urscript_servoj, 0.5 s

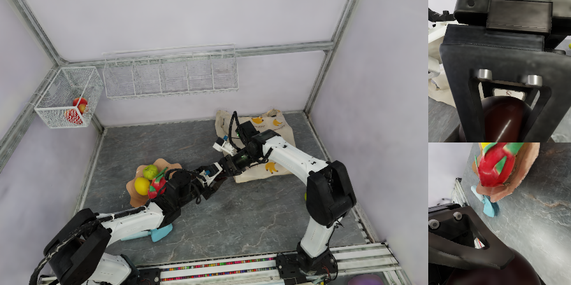R joints 24 101 81 -52 -54 1, 286 -28 180, -17 81 -56, 44 -45 -78, 52. L joints -47 84 37 34 7 17, 289 -30 183, 57 -79 -23, -81 -52 -26, 53. Camera -121 3 873, 63 -3 -78, -9 -100 -3
servoj([0.4197, 1.7610, 1.4068, -0.9089, -0.9365, 0.0221]) # right
rq_move(118) # right
servoj([-0.8128, 1.4738, 0.6507, 0.6008, 0.1248, 0.3025]) # left
rq_move(115) # left

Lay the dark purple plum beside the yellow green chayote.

servoj([0.4164, 1.7645, 1.4083, -0.9085, -0.9598, 0.0114]) # right
rq_move(134) # right
servoj([-0.8138, 1.4777, 0.6575, 0.5694, 0.1218, 0.3040]) # left
rq_move(54) # left
